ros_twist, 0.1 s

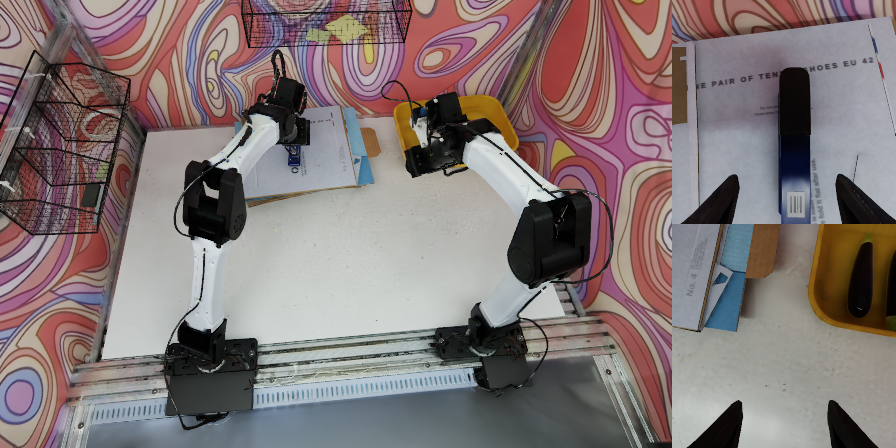R 396 -202 178, 46 13 -88, 26 -96 0, 59. L 547 122 134, 58 -1 -82, -3 -100 -1, 66. Camera -189 39 918, 50 -3 -87, -6 -100 0

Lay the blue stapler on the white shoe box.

right_twist: {linear: {x: 0.000, y: 0.000, z: 0.000}, angular: {x: 0.00, y: 0.00, z: 0.00}}
right_gripper: {position: 0.060}
left_twist: {linear: {x: -0.129, y: 0.068, z: 0.058}, angular: {x: 0.02, y: 0.03, z: -0.01}}
left_gripper: {position: 0.066}
